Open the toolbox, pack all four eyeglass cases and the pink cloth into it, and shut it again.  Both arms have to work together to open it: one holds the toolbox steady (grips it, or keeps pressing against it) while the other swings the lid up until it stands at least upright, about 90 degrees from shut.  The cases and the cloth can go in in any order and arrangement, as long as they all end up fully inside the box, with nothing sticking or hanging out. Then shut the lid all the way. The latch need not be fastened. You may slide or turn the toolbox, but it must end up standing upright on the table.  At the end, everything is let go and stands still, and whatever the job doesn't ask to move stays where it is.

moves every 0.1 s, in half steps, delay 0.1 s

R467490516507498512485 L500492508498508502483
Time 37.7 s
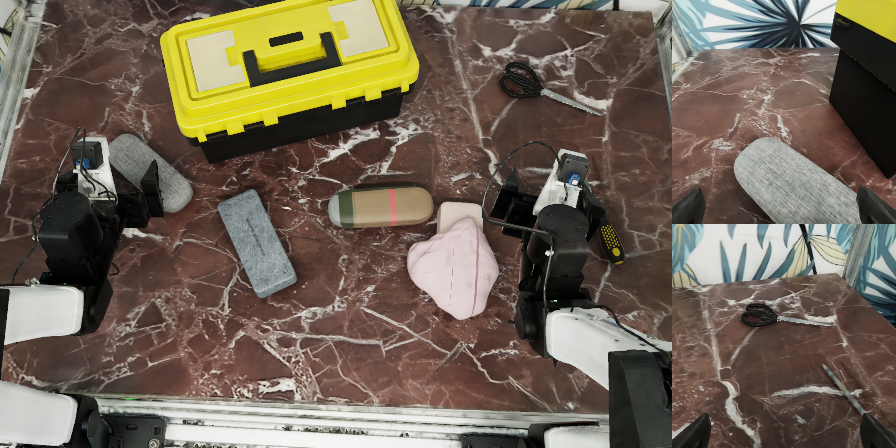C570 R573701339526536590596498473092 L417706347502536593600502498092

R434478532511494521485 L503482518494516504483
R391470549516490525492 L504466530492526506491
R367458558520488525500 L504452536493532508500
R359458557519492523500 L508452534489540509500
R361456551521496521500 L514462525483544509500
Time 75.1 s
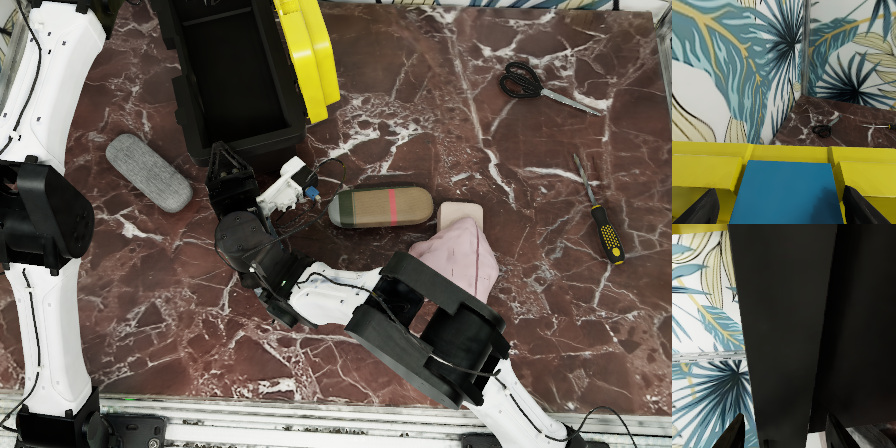C570 R456695346467511594504599489052 L472647395593517532533500406078

hold
hold
hold
R500496502 L496500500502502492500
R498496504 L494500498503504486500
R498496506 L494498496505506480500
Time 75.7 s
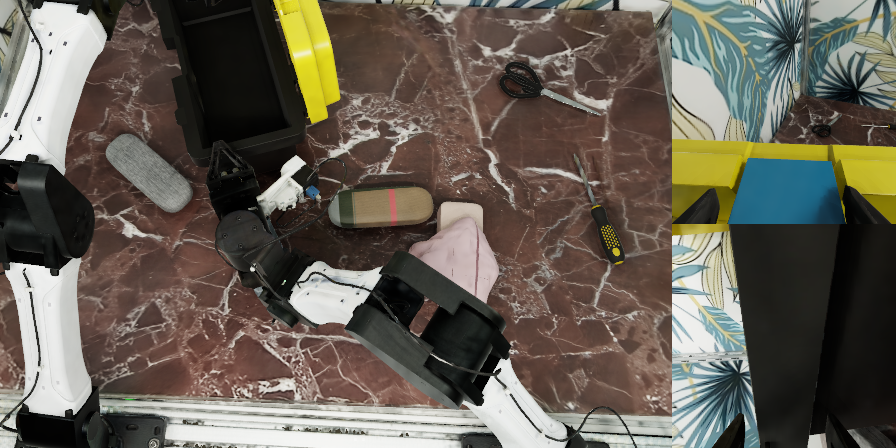C570 R456694346466511594503599490052 L472651395594516531532498405078

R497496508 L491474491511508477500
R496494506500500500495 L487444487518508473500
R494494506500500500495 L483428485524508472500
R494496504500500500494 L483430485521506479500
R494494504500500500494 L485428485519504487500
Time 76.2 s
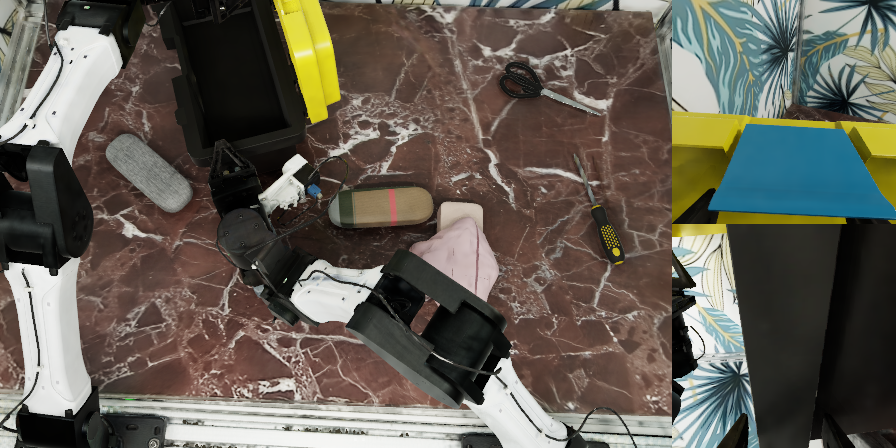C570 R456694347467511594503599489046 L472655396596504527527494404078

R492496504500500500494 L489438487515502491500
R494494504500500500494 L489452487510500495500
R494496502500500500494 L487458489508500496500
R498504500500500500494 L487464491506498498500
R498502500500500500494 L489464491506498498500
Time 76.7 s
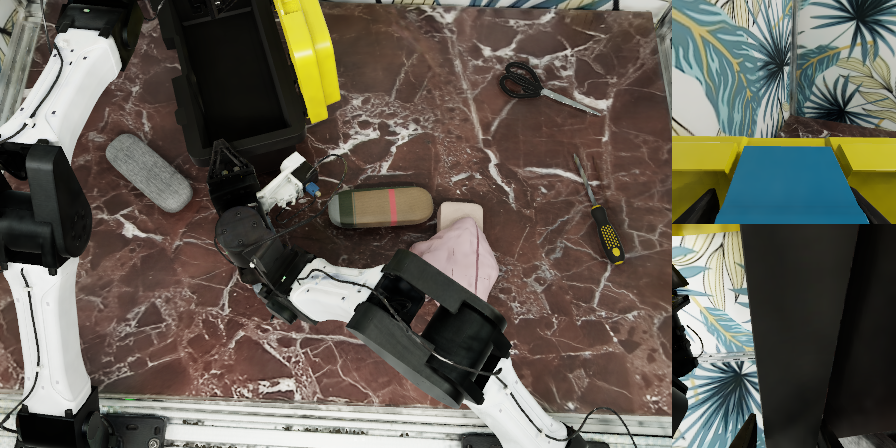C570 R456694347467511594503599490035 L472651395597500526526497403078

R498500500500500500494 L492468493
R498498500502500502494 L496474494
R498496502502500502494 L500488496
R498496502502500502495
R498496502502500502495 L500510502
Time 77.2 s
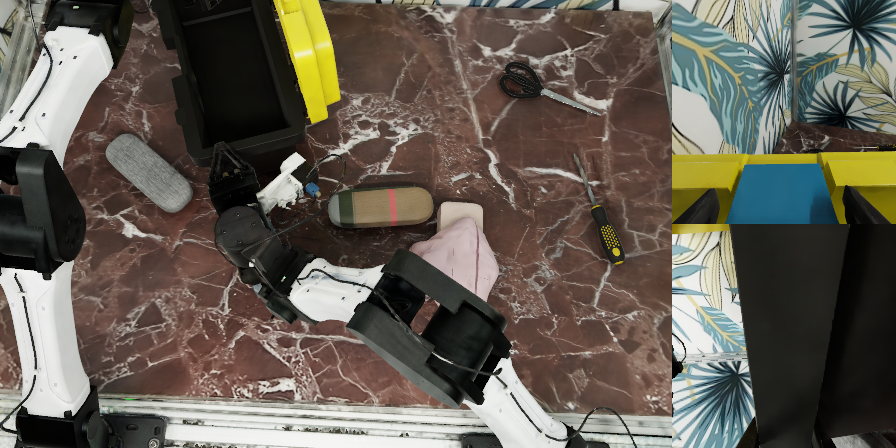C570 R456694347466512593504599489030 L471646394596498526526501404078

R498496500502500502507 L500510504498500500495
R498496500 L500508504498500500495
R498496502 L500508504498500500494
R498496500 L500508504498500500495
R498496500 L500506504
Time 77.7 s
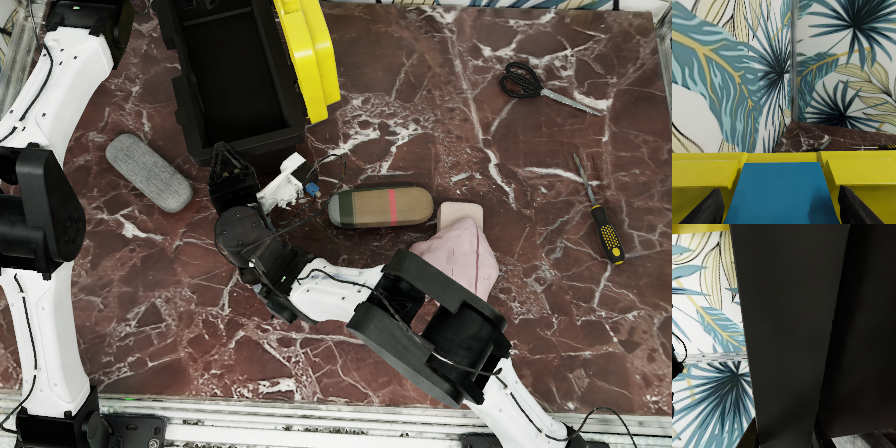C570 R456694347466512593504599489030 L471646394596498526526500404070

R498496500 L500506504
R498496502 L500506502
R498496502 L500506502
R500496500 L500506502
L500506502498500500495
